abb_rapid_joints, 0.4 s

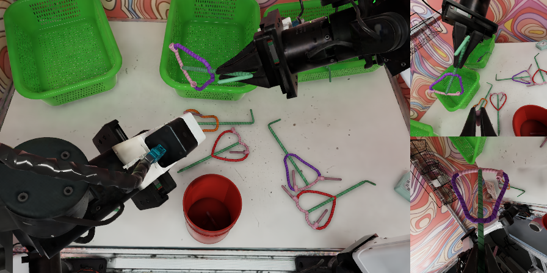R joints 28 89 104 -65 -47 75, 257 -30 360, 5 86 -51, -45 -44 -78, 7. L joints -74 53 63 -30 -28 18, 156 36 356, 68 -67 -30, -72 -55 -43, 4. Camera -16 15 690, 45 -3 -89, -1 -100 3
T_ROB_R: MoveAbsJ [28.4,88.5,103.8,-64.7,-47.0,74.9], vmax, fine, tool0;
T_ROB_R: g_MoveTo 6.7;
T_ROB_L: MoveAbsJ [-74.0,52.7,63.5,-30.0,-27.6,17.5], vmax, fine, tool0;
T_ROB_L: g_MoveTo 4.3;

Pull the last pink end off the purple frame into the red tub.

T_ROB_R: MoveAbsJ [22.1,94.2,108.6,-69.6,-40.4,62.6], vmax, fine, tool0;
T_ROB_R: g_MoveTo 4.9;
T_ROB_L: MoveAbsJ [-75.9,53.4,62.9,-32.4,-28.3,16.7], vmax, fine, tool0;
T_ROB_L: g_MoveTo 0.4;
